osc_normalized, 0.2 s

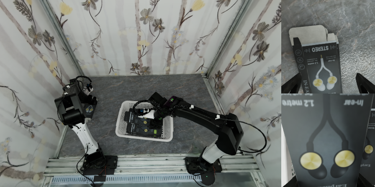R 201 0 142, 4 38 -93, 99 -10 0, 71. L 397 458 50, 23 -13 -96, -18 -98 9, 94. Camera -155 44 883, 61 3 -79, 2 -100 -2

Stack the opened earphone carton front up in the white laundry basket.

[-0.002, -0.004, -0.020, -0.072, 0.002, 0.010, -0.28, -0.007, 0.042, -0.018, 0.039, 0.062, 0.018, -1.00]
